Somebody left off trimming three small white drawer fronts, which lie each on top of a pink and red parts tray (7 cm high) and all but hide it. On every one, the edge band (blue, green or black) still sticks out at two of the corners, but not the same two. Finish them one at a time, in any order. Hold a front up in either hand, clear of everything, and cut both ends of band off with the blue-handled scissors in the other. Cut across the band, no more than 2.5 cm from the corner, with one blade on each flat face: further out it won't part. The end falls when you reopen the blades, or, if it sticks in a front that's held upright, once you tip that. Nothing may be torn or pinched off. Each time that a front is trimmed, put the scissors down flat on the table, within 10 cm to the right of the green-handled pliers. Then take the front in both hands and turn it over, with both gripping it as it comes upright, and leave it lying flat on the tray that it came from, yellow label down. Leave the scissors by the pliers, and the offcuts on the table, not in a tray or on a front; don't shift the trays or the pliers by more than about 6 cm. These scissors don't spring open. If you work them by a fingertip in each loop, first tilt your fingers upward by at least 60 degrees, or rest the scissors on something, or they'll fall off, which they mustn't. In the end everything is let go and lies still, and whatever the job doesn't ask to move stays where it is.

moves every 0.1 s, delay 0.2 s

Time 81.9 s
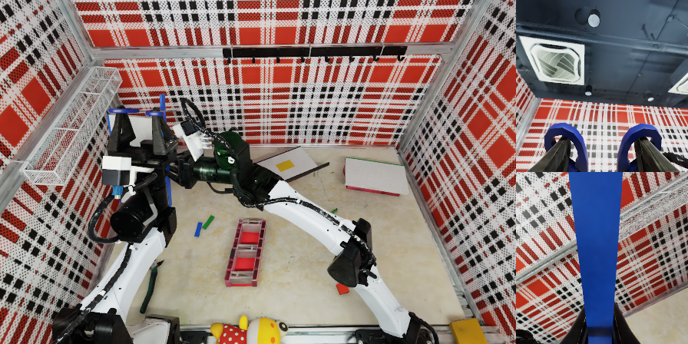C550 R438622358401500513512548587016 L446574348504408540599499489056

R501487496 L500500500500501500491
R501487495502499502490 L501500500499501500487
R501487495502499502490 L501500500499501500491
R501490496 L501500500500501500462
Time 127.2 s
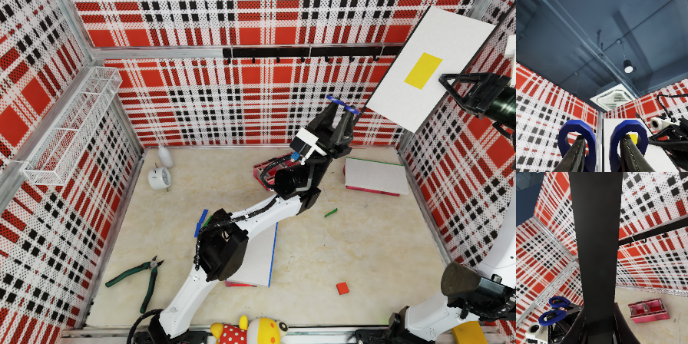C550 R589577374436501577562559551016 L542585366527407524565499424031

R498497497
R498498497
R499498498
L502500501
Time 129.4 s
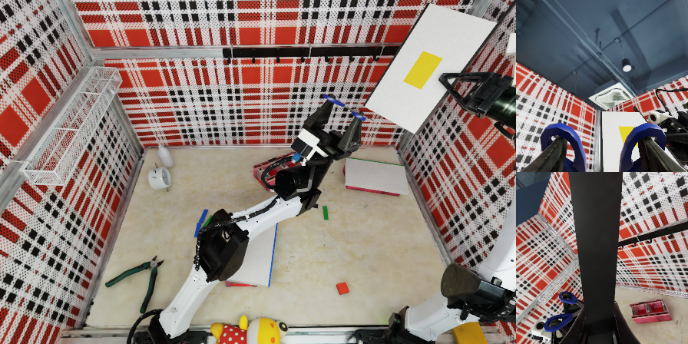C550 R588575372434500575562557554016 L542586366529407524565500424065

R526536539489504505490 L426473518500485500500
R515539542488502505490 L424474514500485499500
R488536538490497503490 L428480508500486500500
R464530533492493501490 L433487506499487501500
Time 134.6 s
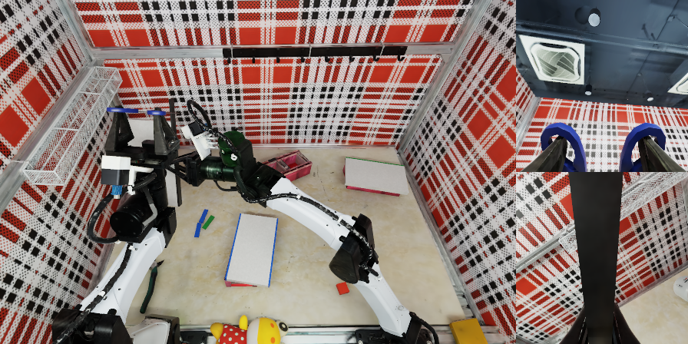C550 R441630364402506517518550585016 L446574348504409540599499488065

R500503500
hold
hold
hold
hold
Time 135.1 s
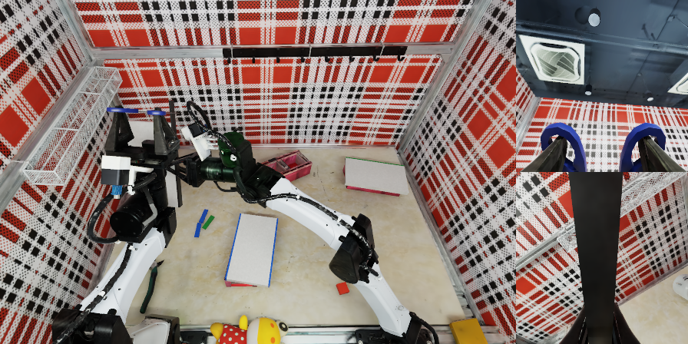C550 R441631365402507517518550584016 L446574348504409540599499488065

R500494499
R499490497501500502490
R499483493502499503490
R498474489503498505490
R497468483504497506490
R496462480505497507490
R496464478504497506490
R495467476504496506490
R496474479503497504490 L500500500500500500492
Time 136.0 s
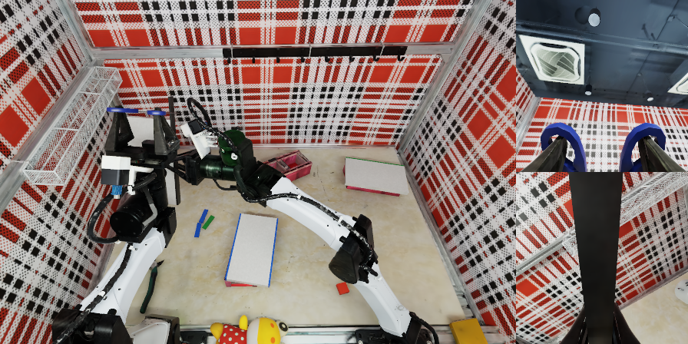C550 R441626363401503517516549586016 L446574348504409540599499488065

R497479483502497503490 L500500500500500501492
R500480487502498503490 L500500500500500501489
R500482490502498503490 L501500500500500500493
R500486491 L500500500500500500488
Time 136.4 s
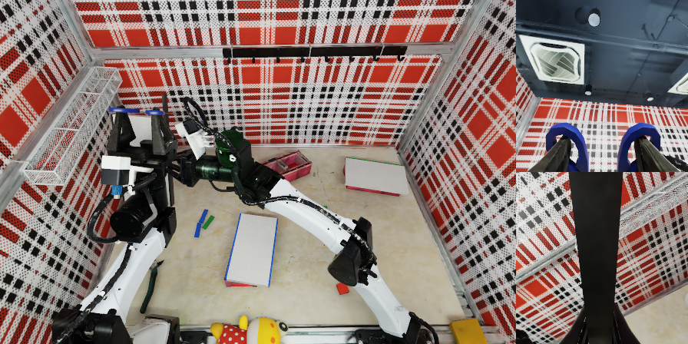C550 R439622359401500514513548587016 L446574348504409540599499488056

R500486491 L500500500500499500491
R500486491 L500500500500499500486
R500486491 L500500500500500500490
R500487491 L500500500500500500462
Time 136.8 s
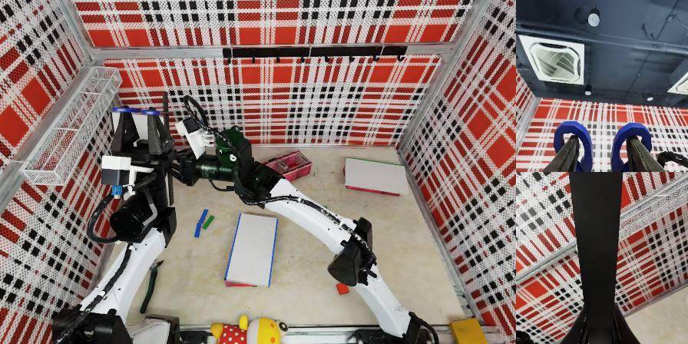C550 R439621359401500515513547587016 L446574348504409540599499489040

R500490492 L500500501500500500466
R499494492 L502501502499501501473
R499495493 L502501504499500501473
R499495493 L502501504498500501473
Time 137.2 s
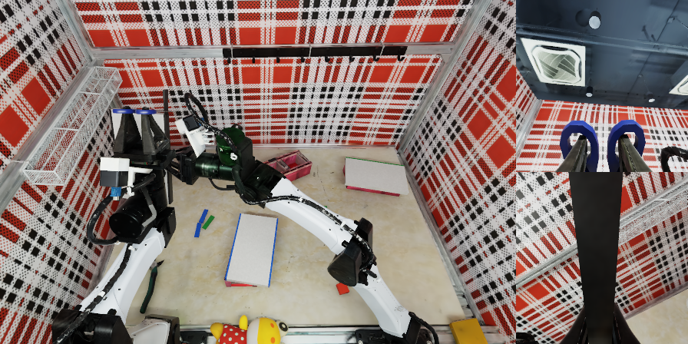C550 R440619359401499515512547587016 L445574347503408539599499490027

R499495493 L501501504
R499495494 L501501504
R499495494 L501501503
R499496495 L502501504
R499497496 L502502504
R500497496 L502502505
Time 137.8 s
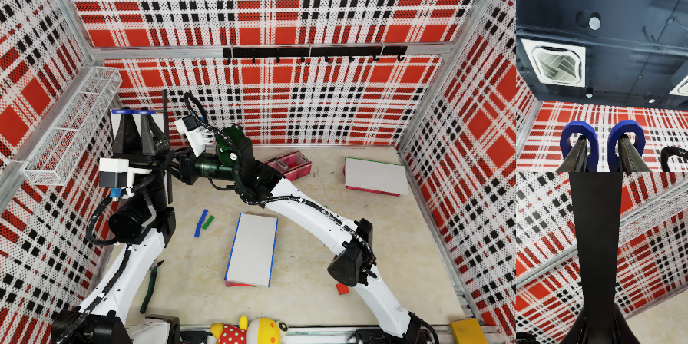C550 R440619358401499515512547587016 L445574347503408539599499490027

R500497497 L502502505498501500514
R500498497 L501502505499501500510
R500498497 L501502505499501500512
R502499504 L499498497
R505499510 L498496492503500499505
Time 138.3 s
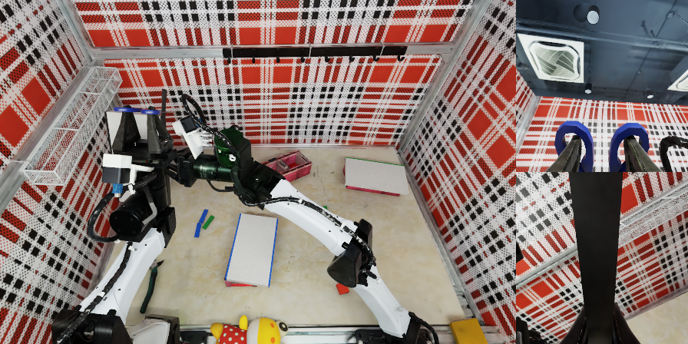C550 R438618356401498512510547588016 L446575349505409542599500489038

R505499511500503500490 L498495491503500499500
R505500511500504500490 L498495491504500499508
R504502510499504500490 L498495491504500499506
R503502509499503499490 L498495491504500499512
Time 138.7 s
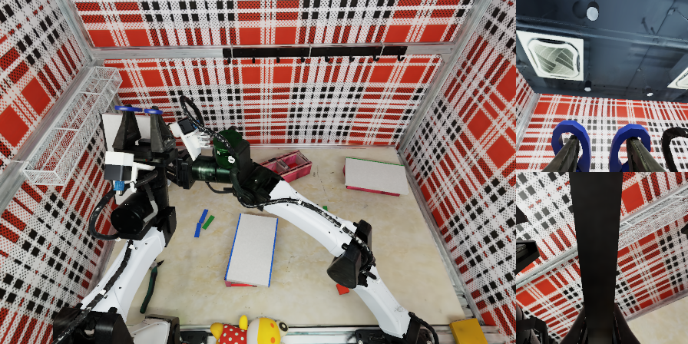C550 R438618354401498510508546588016 L446576351505410544599500489045

R503503508498503499490 L498496492503499499509
R503506509498503498490 L498496493503499499513
R503508509498503498490 L498497495502499499508
R503511510497502497490 L498497496
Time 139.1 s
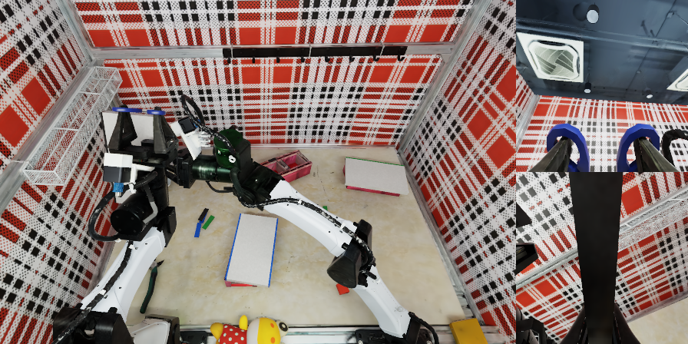C550 R438617355401497511508546589016 L446575350505409542599500489058

R502515511497502497490 L498498497
R502522516496503496490 L498498498
R502529521495504494490 L499499499
R502531522495504494490
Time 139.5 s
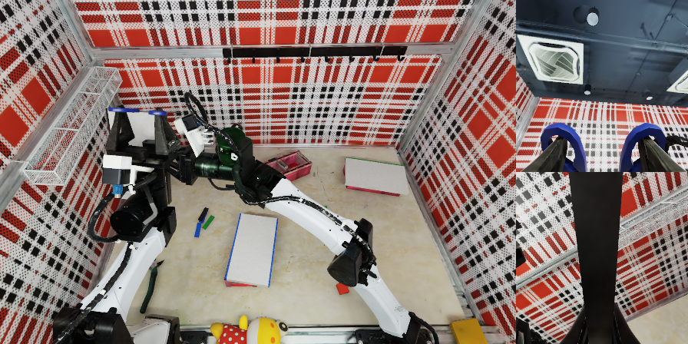C550 R440618358401497513510546588016 L446575349505409540599500488064

R502530521495503494490
R499533518495502494490
R496535514494502494490
R494535509494501494490
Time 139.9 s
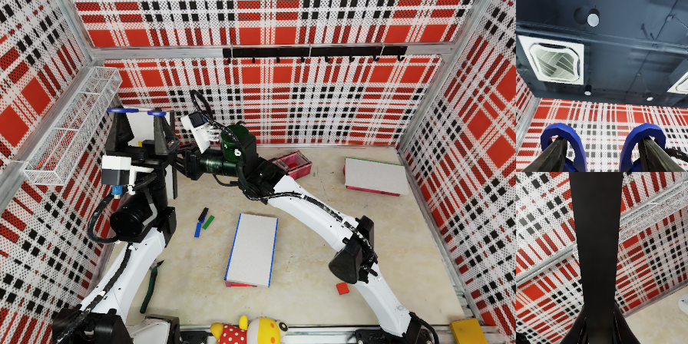C550 R442620364401498517514547587016 L446574348504409540599500489064

R492533506495500494490
R493529505495500495490
R493525504496500496490
R493525504496500496490
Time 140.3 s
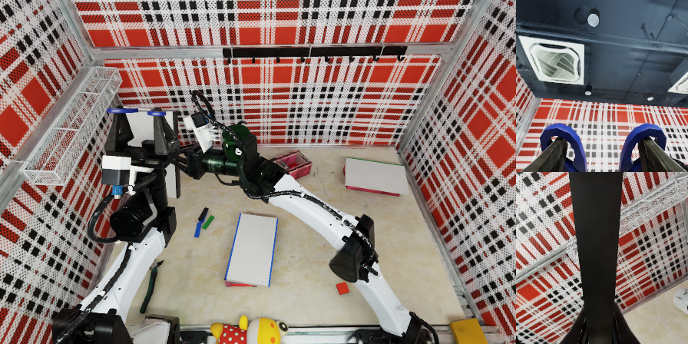C550 R443622365402500518516547587016 L446574348504409540599500489064

R493525504496500496490
R493524504496500496490
R494522504496500496490
R495517503497500497490
R498510501
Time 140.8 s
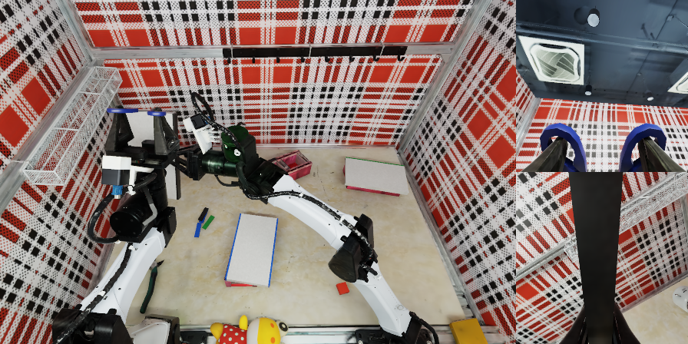C550 R442625366402502518517548586016 L446574348504409540599500489064

R500502499
R501497498
R501495498
R501495498
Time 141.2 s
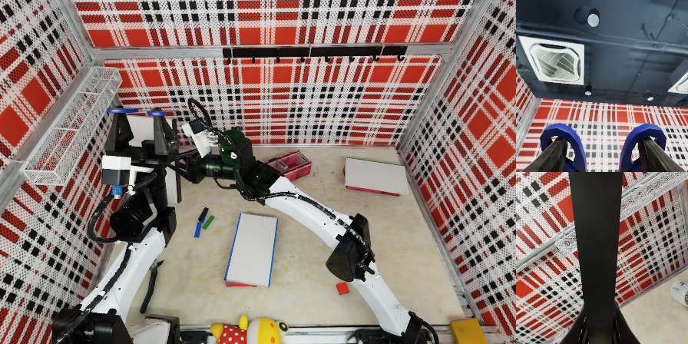C550 R441630367402505518518549585016 L446574348504409540599500489064

R501495498
R501494498
R501494498
R502493498
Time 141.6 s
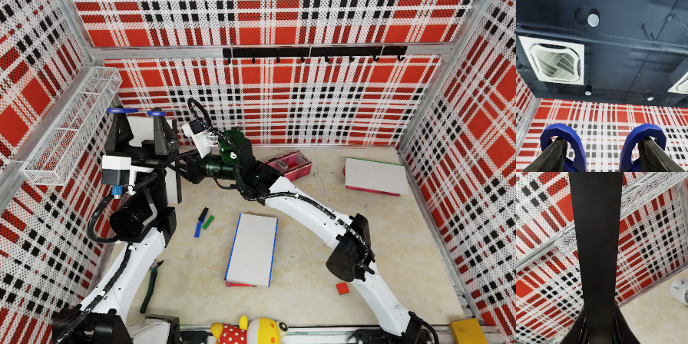C550 R441630367402506518519550585016 L446574348504409540599500489064

R502493499
R502493499
R502493499
R501493499
R501493498
R501493499
R502493499
R507496502498499501490 L500500500500500500460
R512500505495498501490 L500500500500500500460
R523505511490497502490 L500500500500500500460
